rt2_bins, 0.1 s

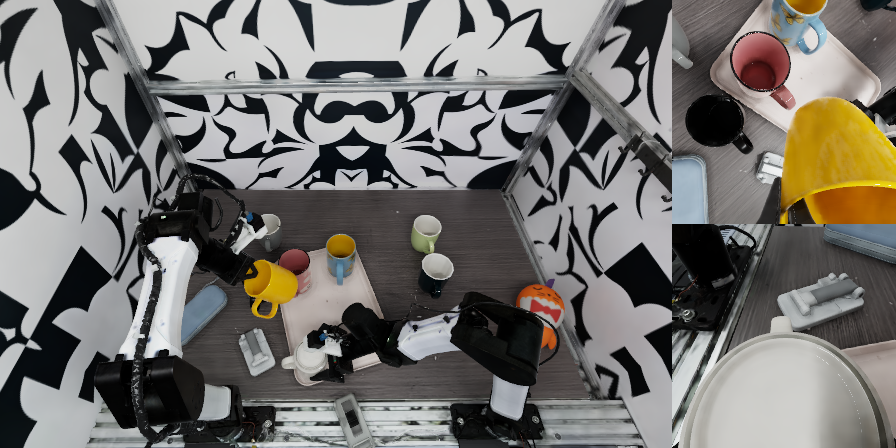R 133 117 42, -11 84 -53, 99 12 -1, 85. L 264 251 237, 18 -43 -88, -62 -75 24, 7. Camera -119 64 893, 62 -1 -78, -1 -100 0

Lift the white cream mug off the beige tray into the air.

0 129 126 130 125 131 128 85 128 128 128 128 128 128 255
